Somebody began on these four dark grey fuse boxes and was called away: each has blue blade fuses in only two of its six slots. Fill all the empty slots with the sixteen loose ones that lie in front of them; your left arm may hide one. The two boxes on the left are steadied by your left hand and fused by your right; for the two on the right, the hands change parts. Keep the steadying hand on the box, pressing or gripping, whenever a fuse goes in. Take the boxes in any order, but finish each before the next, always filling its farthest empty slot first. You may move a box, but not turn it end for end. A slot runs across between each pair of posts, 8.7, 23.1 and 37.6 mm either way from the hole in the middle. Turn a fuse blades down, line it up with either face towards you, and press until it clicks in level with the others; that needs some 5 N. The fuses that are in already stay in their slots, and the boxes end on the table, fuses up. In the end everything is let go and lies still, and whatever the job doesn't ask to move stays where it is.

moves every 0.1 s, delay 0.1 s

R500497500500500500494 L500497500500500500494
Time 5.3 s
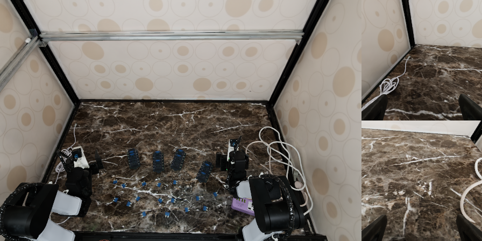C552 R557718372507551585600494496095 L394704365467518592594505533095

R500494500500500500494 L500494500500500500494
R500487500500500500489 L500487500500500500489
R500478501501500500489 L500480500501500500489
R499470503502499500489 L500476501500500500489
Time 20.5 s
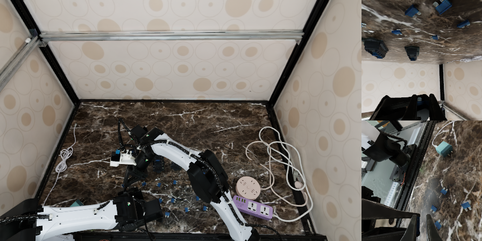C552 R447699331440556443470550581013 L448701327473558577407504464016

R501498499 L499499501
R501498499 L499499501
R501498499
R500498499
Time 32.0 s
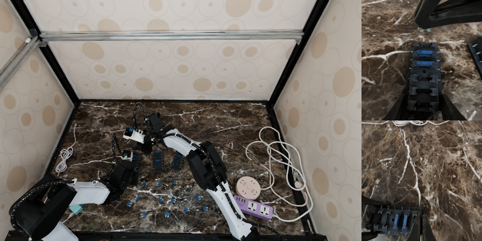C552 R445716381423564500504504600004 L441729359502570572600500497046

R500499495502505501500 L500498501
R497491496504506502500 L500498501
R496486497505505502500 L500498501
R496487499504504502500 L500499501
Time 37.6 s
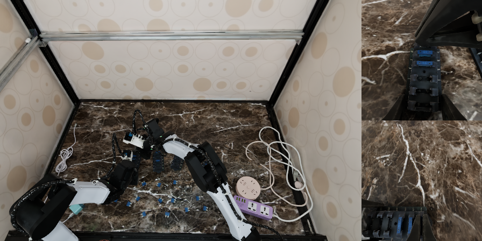C552 R444721378423564504509504600004 L441729359501570572600500498046

R501502499
R502502499 L500498501
R502502499 L501498501
R502502499 L500498501
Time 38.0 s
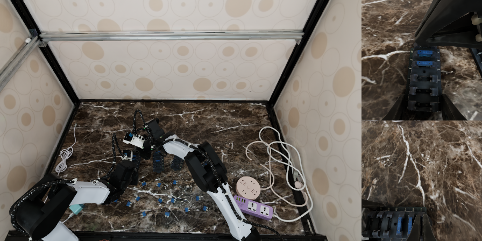C552 R444721378423563504508504600004 L441729359501570572600501498046

R502501499 L501498501
R502501499 L501498501
R502502499 L501498501
R501498500
R500494500500500500500 L500498501
R500488500
R500482500 L501498501
R500479500
R499476501
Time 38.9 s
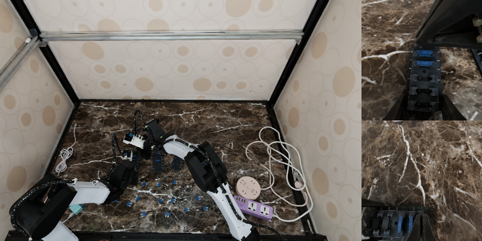C552 R444721378423564504508504600004 L441729359501570572600501498046

R498476501502500502500
R498477501503500503500
R497478500504500503500
R497479500504500504500
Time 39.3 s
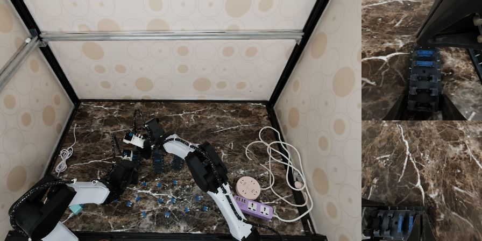C552 R445720378424565505509504599004 L441728359502569572600500498046

R496481499503500504500 L499502499
R496481500503499504500 L498503498
R496481500502499503500 L498503498
R496482500502499503500 L498503498
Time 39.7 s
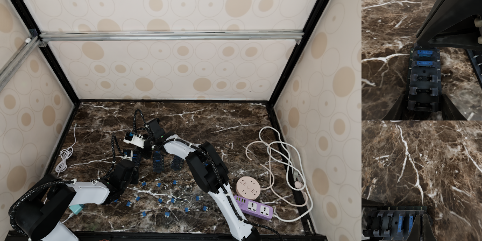C552 R445719378424564506510502599004 L442728360502569573600499498046

R496483500502499503500 L498503498
R497485501501499503500 L498504497
R497490500 L498504497
R497496500 L498504497
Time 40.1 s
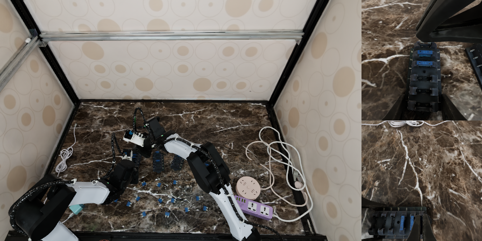C552 R445716379423563507510501600004 L441727360502568573600499498046

R497499500 L499504497
R498499501 L499504497
R498499502 L499504497
R499500502 L498504498
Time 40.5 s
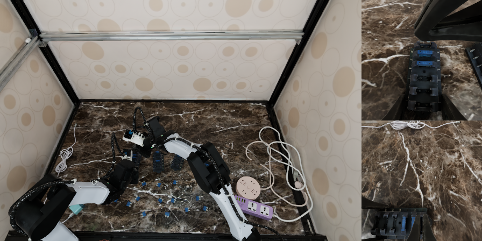C552 R444715378422562507509501600004 L441728360502568573600499498046

R499502501 L498503498
R500504500 L499502498
R500505500 L500502499
R501505500
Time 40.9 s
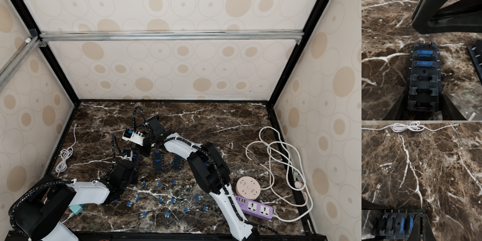C552 R444714379421561507509500600004 L441728359501569572600500498046

R501505500
R501505500
R500512498498500498500
R500520497497500497500
R501525497496500496500
R501529497496500496500
R505537494494500493500
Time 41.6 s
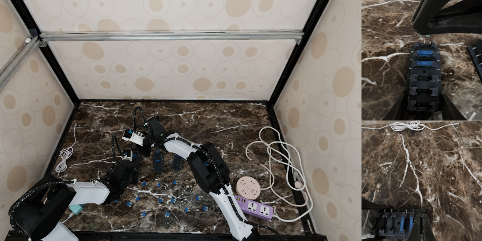C552 R444715379422562506509501600004 L441728359501569572600500498046

R508541492492501491500
R510538492493501491500
R511535494493501491500
R504517498497501496500 L500499501
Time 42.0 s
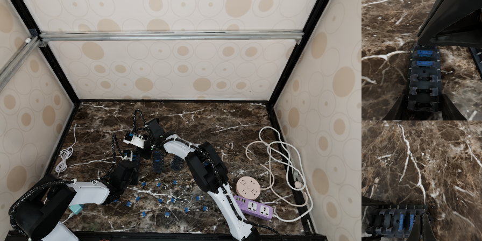C552 R445720378424565504509504599004 L441729359501570572600500498046

R498503502501500501500 L500498502
R498503501 L501498502
R498504502 L500498502
R499504501 L500499501
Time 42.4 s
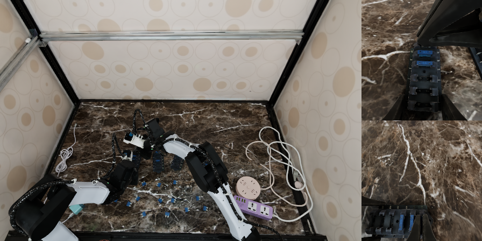C552 R445720378424565504509505599004 L441729359501570572600500498046

R499505501
R499505501
R500505500
R500506500
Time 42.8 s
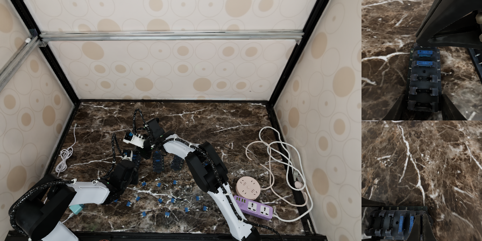C552 R444720378423564504509504600004 L441728359502569572600500498046

R500506500
R501507499
R501507498 L499502499
R502508498 L499502499
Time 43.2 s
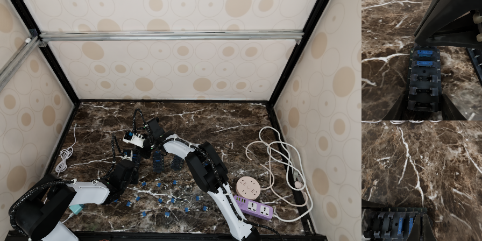C552 R444719379423563505509503600004 L441728360502569573600500498046

R502507498
R501506498
R501505499
R501504499
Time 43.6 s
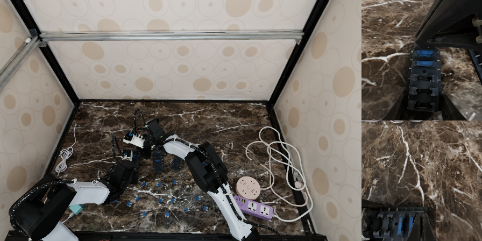C552 R444720378423563505509503600004 L441728359501569573600500498046

R501503499
R501503499
R501502499
R519544482489501487500
R538586464478503474500
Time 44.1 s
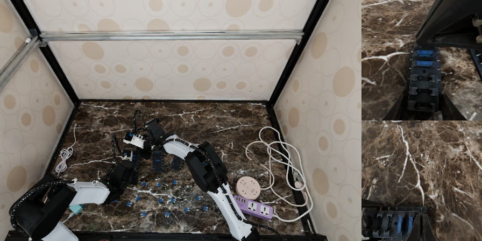C552 R444721378423564505509503600004 L441729359501569572600500498046

R556609458474506465500
R574631452470509457500 L500498501
R585643433463507451500 L500498501
R596654415457506445500 L501498501
R593652421460507446500 L500498501
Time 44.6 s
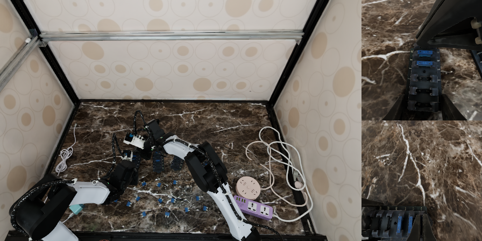C552 R444722378423564504509504600004 L441729359501570572600500498046

R593647431463508447500 L500498501
R593646426462507447500 L500498501
R593647422460506447500 L500498501
R592646423461506447500 L500498501
R593646425461507447500 L500498501
R561599452474505464500 L500498501
R528555479486504481500 L500498501
R512524491494502492500 L500498501
R496493503502500502500 L500498501
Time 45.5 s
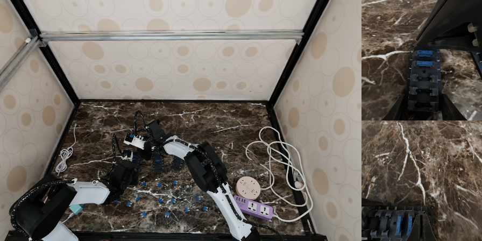C552 R445722378423564504509504600004 L441729359502570572600500497047

R497495502 L500498501
R499497502 L500498501
R499498502 L500498501
R499498502 L500498501
R499498502 L500498501
R499498502 L500498501
R499498502
R500498502
R499498502
R500498502
R500498502
R500498502
R500498501
R500498501501500500514
R500499501501500499506
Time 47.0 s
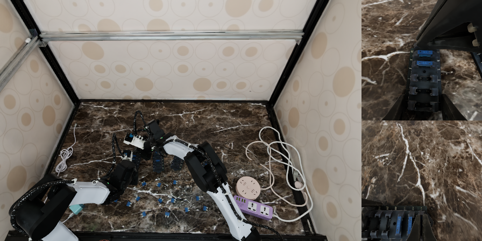C552 R444722378423564505509504600006 L441729359501569572600501498047

hold
hold
L502502499
L502502499
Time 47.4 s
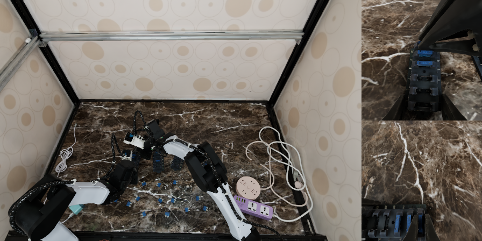C552 R444722379424564506510503599010 L441728359500569573600500499047

L502502499
L502502499
L502502499
R499494500501499502500 L502502499
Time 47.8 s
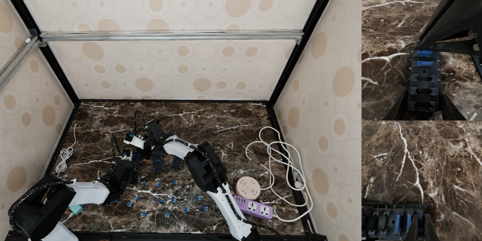C552 R444722379424565505510503599010 L441728359500569573600500499047

R498489501502499502500 L502502499
R503482502503499503500 L502502499
R508476503504499504500 L502502499
R521472505504500505500 L502502499
R534468505504499505500 L501502499
R545465508505499506500
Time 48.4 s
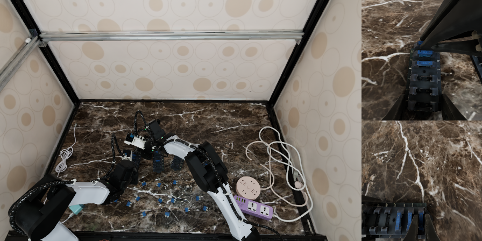C552 R447722378424565505509503600010 L441728359501569572600500498047

R548462511506499507500
R539465509506499506500 L499503499
R528469504506498506500 L499503499
R513474499505497505500 L499503499
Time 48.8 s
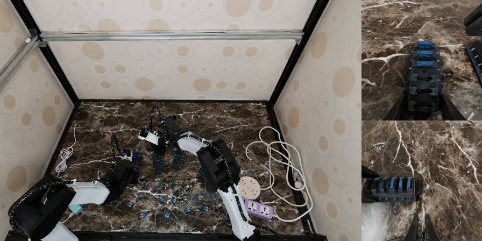C552 R462718383423564509513502599010 L441728360502568573600499498047

R504479494503496505500 L499503499
R500479495503497505500 L499503499
R501479496503497505500 L499502499
R501479496503498504500 L499502499
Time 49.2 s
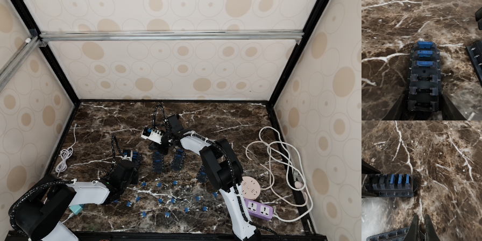C552 R464717383423563508511501599010 L441728359502569573600499498047

R501479496503498504500
R500480497502498504500
R499485499502499503500
R499493500
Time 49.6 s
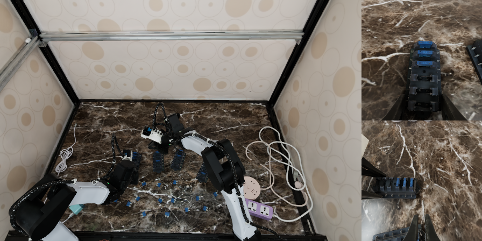C552 R463713382421561508509499600010 L441728359502569572600500498046

hold
R501503501
R501503501
R501503501
R500503501
R500502501
R501502501
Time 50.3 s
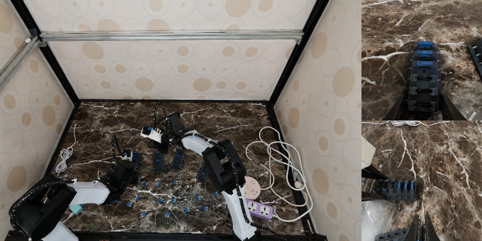C552 R463711381420560508509499600010 L441728359501569572600500498046

R501503501
R501502501
R500502500
R500502500500500500506 L500499500500500500519
R500503500500500500506 L500500500500500500519
R501503500 L500500500500500500513
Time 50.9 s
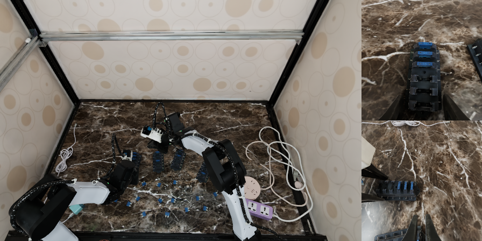C552 R463712382420560508509499600013 L441728359501569572600500498058

R501502501
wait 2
R500501500 L499498497
R500501499499500500500 L499496495
R499499497497500501500 L498491491
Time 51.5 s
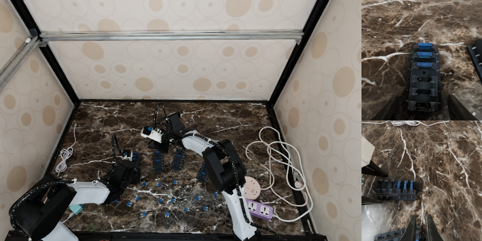C552 R463712382420560508509499600015 L441728359501569572600500498064

R498497494495500502500 L497486487
R497495491492500503500 L496481483
R497494488489500503500 L496484479
R496492485487500503500 L492491474496504507500
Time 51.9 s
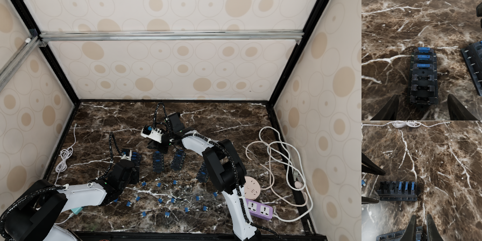C552 R463711381419559506509501600015 L442723358503568574600499497064

R496490483486499503500 L489496472493509513500
R495488482485499504500 L484502469487521525500
R495486482486499504500 L482507467482532535500
R494483483486499504500 L482510464477543541500
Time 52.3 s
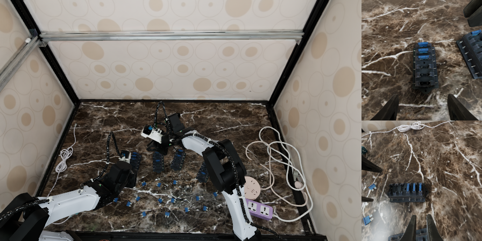C552 R463711378418557500509513599015 L439719352502571570599511487064

R494482482486499504500 L484509464475551542500
R494480483486499504500 L482508462473556539500
R494478483486499504500 L482509459471560536500
R493476483487499504500 L482508457470563531500
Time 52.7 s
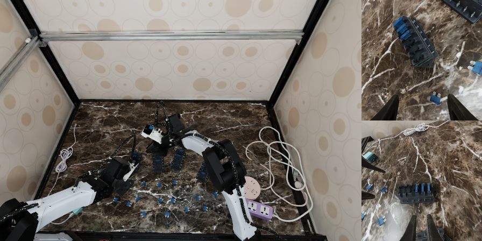C552 R462711374417555493509525596015 L435720345499585552572537441064

R492474483487499504500 L484507455470565526500
R492472483488499505500 L485508455470564519500
R491471482488498505500 L486509455470562515500
R491470482488498505500 L489512460474551509500
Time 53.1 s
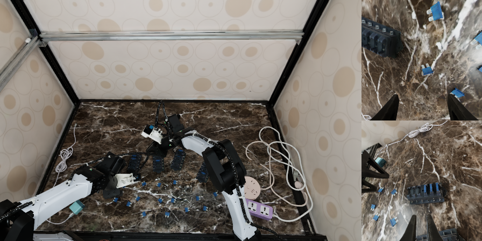C552 R462710371415552487509537592015 L430720337499595530517530406064

R492471481487498504500 L492513465478541505500
R492472481487498504500 L496514472484527501500
R492471481487497504500 L498514479488517500500
R492471483489497504500 L500514484492509499500
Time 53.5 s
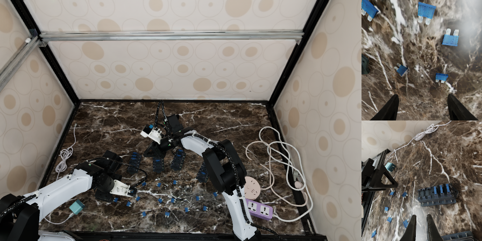C552 R461708367414548481508548587015 L428723332500599515480514403064

R492472484490498504500 L500516485493505499500
R494475487493498503500 L499515485494502498500
R495477488495498503500 L499514485494501498500
R496480490496498502500 L500511486494501498500
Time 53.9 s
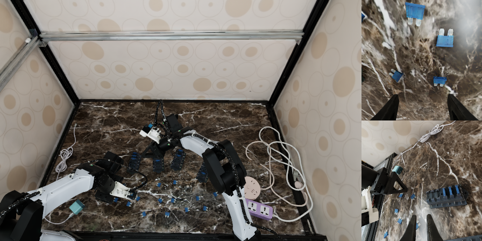C552 R460705365414545477507555583015 L428725331500599513474513404064

R496481492497498502500 L500509487494500498500
R496482492 L499508486494500498500
R496482493 L499507486494500499500
R496483494 L499507485493500499500
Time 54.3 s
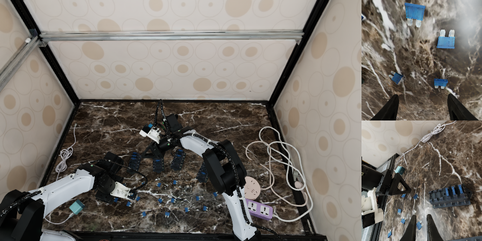C552 R459704364413544475506558581015 L428726331501599514474513404064

R497486497 L499507485493500499500
R499493499 L498506486494500499500
L498505488495500499500
R501504500 L498502492497500500500
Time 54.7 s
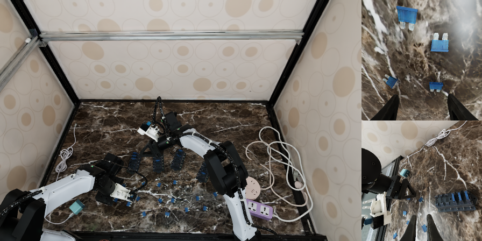C552 R458699363413542474504558582015 L428727329502599510474510404064

R501504501 L499500496
R501504501
R501504501
R501504501
